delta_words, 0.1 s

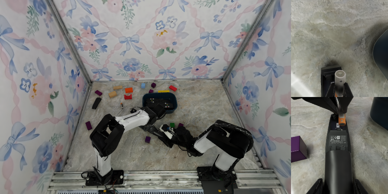R 86 864 348, -72 51 48, 55 0 83, 39. L -25 829 423, -19 89 40, 60 -22 77, 12. Camera 882, -2 80 61, 100 2 0

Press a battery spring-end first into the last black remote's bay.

R close 39 L left 2 down 6 tipaway 1 close 12
